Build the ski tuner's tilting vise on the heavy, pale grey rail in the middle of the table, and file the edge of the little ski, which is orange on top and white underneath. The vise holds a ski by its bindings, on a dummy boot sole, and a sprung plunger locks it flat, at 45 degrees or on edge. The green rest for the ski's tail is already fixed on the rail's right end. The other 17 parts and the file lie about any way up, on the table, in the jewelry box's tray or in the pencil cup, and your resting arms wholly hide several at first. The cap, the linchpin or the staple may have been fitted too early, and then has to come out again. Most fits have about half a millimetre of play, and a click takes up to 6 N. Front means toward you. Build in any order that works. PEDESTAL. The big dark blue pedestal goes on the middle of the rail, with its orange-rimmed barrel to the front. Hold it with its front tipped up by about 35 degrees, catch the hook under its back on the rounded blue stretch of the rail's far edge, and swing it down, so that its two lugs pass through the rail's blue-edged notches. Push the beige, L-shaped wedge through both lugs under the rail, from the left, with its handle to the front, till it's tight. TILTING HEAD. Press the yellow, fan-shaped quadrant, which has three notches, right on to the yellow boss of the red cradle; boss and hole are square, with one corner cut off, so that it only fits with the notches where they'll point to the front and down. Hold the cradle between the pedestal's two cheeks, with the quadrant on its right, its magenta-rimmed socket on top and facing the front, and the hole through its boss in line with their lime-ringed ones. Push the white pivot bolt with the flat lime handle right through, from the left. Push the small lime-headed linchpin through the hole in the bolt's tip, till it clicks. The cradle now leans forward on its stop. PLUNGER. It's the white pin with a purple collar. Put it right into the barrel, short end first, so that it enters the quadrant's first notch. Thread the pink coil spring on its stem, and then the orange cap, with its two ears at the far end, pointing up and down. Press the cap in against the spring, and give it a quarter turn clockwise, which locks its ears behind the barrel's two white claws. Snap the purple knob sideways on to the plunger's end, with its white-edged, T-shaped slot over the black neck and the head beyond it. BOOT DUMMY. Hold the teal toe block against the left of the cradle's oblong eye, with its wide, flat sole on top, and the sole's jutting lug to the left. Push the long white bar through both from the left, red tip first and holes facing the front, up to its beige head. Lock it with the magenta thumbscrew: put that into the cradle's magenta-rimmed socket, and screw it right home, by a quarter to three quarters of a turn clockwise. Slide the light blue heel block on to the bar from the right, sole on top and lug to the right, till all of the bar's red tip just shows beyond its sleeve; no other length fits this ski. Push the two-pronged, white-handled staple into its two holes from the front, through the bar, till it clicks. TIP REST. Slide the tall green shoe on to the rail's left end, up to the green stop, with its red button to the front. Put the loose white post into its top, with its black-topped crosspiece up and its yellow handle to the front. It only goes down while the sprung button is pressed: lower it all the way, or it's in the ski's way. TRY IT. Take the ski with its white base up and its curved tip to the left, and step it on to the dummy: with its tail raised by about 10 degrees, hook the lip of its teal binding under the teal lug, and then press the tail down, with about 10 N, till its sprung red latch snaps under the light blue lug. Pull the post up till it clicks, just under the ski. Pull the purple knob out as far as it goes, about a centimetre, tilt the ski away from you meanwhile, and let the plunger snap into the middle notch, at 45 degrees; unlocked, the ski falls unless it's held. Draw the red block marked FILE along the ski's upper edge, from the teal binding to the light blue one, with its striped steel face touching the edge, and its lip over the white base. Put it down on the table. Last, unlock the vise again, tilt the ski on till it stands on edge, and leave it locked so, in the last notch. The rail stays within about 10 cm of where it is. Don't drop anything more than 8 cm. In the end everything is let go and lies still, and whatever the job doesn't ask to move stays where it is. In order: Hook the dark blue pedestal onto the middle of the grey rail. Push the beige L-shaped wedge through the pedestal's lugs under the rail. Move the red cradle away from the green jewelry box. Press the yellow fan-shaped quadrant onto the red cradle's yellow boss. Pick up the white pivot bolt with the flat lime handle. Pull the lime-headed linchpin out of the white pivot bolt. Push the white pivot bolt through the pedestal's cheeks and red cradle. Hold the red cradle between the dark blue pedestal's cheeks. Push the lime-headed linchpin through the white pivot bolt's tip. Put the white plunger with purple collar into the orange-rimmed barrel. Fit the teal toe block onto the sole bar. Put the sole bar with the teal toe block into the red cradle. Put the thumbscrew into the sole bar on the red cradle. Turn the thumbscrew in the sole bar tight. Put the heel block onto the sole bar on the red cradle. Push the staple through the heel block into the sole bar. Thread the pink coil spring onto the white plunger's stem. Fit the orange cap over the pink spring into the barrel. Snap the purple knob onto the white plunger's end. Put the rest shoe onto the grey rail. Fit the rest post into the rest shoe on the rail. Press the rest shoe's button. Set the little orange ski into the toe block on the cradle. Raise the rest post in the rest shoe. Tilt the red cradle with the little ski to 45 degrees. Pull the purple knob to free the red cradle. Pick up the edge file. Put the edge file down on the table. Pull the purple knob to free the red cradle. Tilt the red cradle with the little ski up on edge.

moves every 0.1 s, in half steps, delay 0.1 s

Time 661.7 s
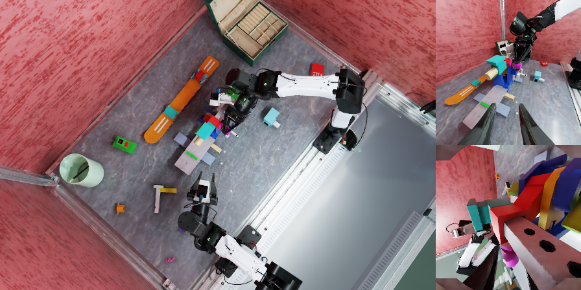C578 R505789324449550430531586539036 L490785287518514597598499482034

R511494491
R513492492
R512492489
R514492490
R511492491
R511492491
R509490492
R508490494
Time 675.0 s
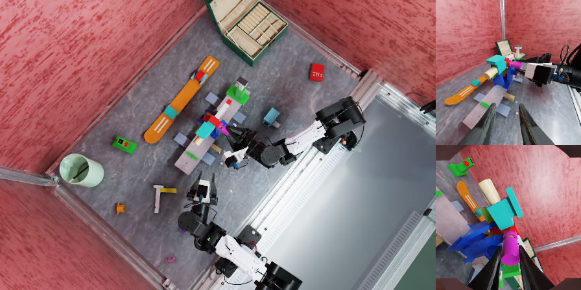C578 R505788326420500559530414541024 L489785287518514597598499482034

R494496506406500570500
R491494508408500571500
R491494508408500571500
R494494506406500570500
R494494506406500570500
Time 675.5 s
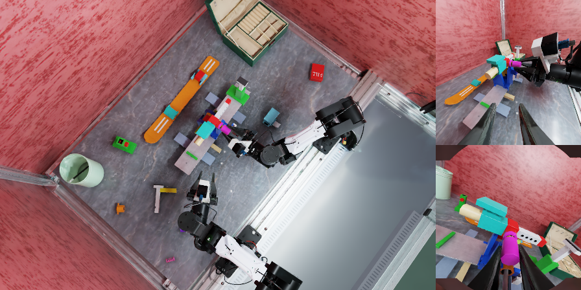C578 R505788326419501559555464575024 L489785287518514597598499482034

R494494506406500570500
R494494506406500570500
R493494508406502570500
R493496508406502570500
R493496510408502569500
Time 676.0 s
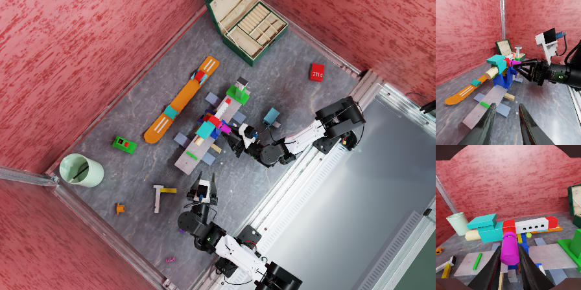C578 R504788326418501558555530578024 L489785287518514597598499482034

R493496510408504569500
R494496513408504569500
R494496513406504569500
R494496513406504569500
R496498513406504569500
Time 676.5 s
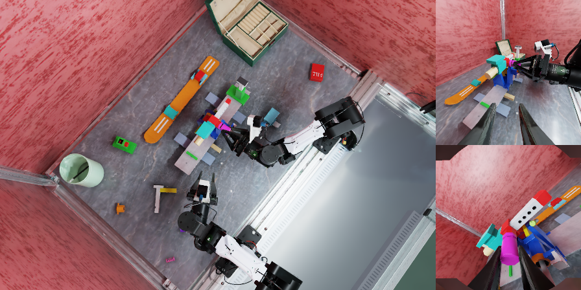C578 R504788326418501557532584545024 L489785287518514597598499482034

R496498513409504567500
R496500513410504565500
R496500513410504565500
R496500513410504565500
R496502513410504565500
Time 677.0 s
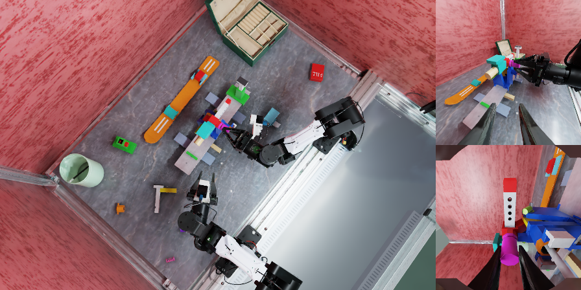C578 R504787326418500557495600492024 L489785287518514597598499482034

R496502513434504548500
R496502513459506529500
R496504513479506514500
R496504513489506507500
R500500500500500500500
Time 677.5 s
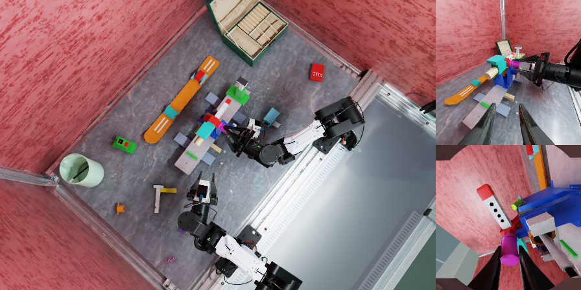C578 R503787326418500557475590465024 L489785287518514597598499482034

R500500500500500500500
hold
hold
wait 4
R500500500501500498518
R500500500501500498518
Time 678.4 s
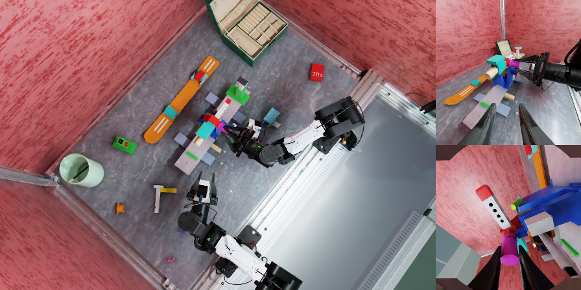C578 R503787326418500557475590464030 L489785287518514597598499482034

R500500500500500500511
hold
R501498496
R501498496
R501498496
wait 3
R503498497500502500500
R506500494
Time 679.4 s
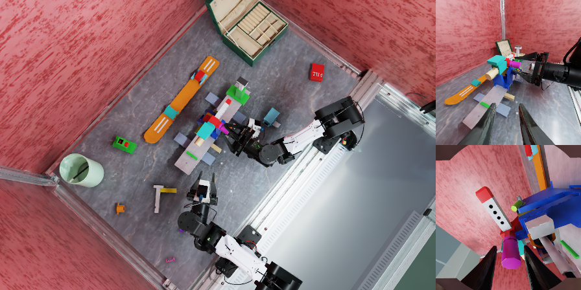C578 R503787327418500558475590465041 L489785287518514597598499482034

R506500494538504472500
R504500495574504446500
R503500497604504424500
R503500497621502413500
R503500497629502407500
R503502497632502404500
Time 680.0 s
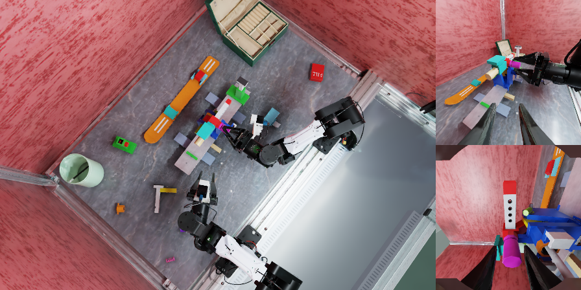C578 R504787327419500558513598517041 L489785287518514597598499482034

R503500497634502403500
R503502499634502403500
R503500497599502429500
R503500499563502455500
R503500499533502477500
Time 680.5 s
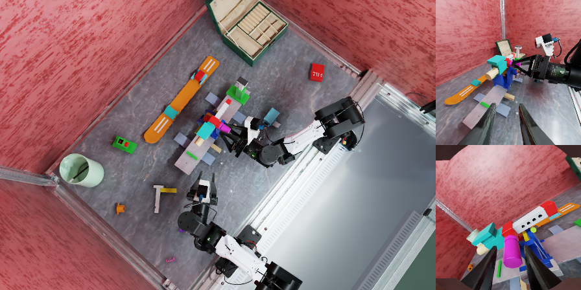C578 R504787326419500558550551570041 L489785287518514597598499482034

R503500499517502487500
R503500499509502492500
R503500499506502496500
hold
hold
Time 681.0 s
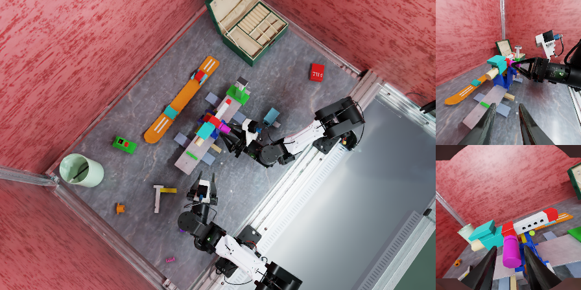C578 R504787327419500559554542573041 L489785287518514597598499482034

hold
hold
hold
R500500500497500501495
R501498498497498501495
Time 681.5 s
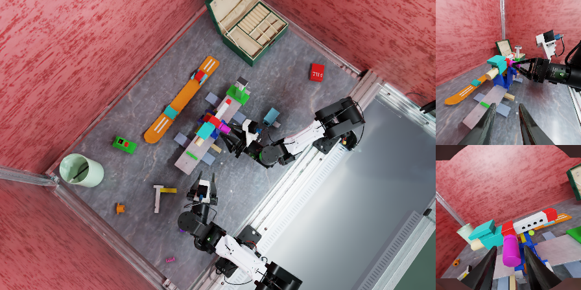C578 R504787326419500559554541573039 L489785287518514597598499482034

R501498498497498501490
R500498500497498501490
R500496500497500503490
R500496500497500503490
R500496500499498502490
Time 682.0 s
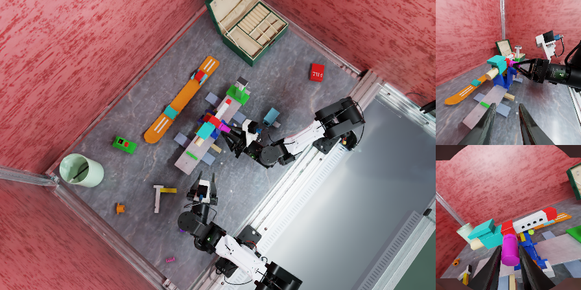C578 R504788326419501559554542573024 L489785287518514597598499482034

R500496500499500502490
R500496500499498502495
R500496500499500502495
R500496500499500502495
R500496500499500502505
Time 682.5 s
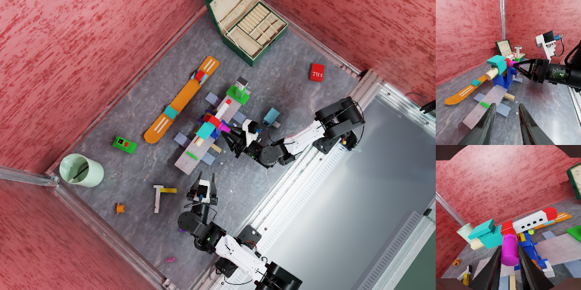C578 R504788326419501559554542573024 L489785287518514597598499482034

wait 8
R500498500478500516500
R500498500459500531500
R500498500442500544500
R500498500432500549500
R500498500428500554500
R500498500425500556500
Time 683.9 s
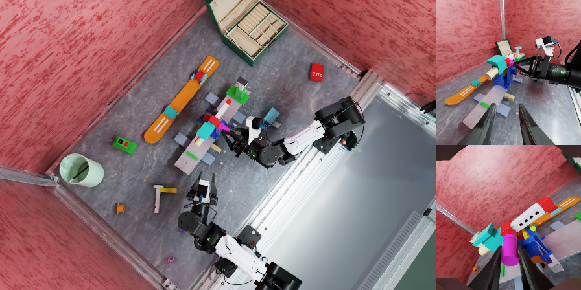C578 R504788326419501559541572555024 L489785287518514597598499482034

R500498500423500555500
R500498500423500555500
R500498500423500555500
R500498500423500555500
R500498500423500555500
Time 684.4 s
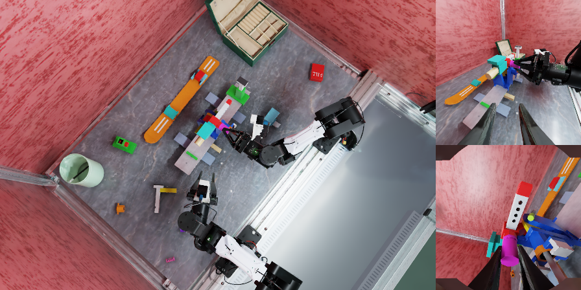C578 R504788326419501559512598516024 L489785287518514597598499482034

R499498497423500555500
R499498497423500555500
R499498497425500556500
R499500497445498539500
R501500496464500526500
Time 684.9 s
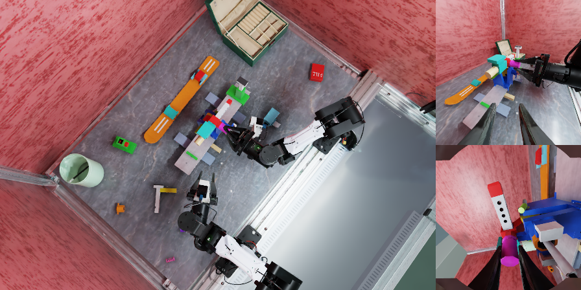C578 R504787327419500559482595474024 L489785287518514597598499482034

R500500500500500500500
R500500500500500500500
hold
hold
hold
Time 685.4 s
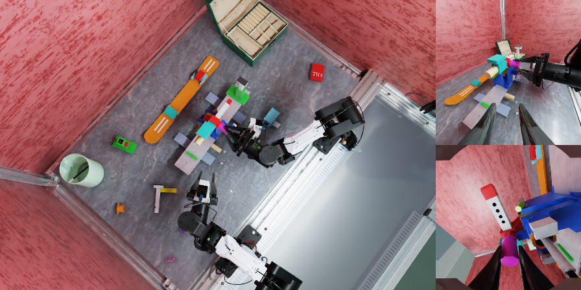C578 R504787327419500559480594471024 L489785287518514597598499482034

R500500500500500500514
R500500500500500500513
R500500500500500500508
R500506500
R500508500
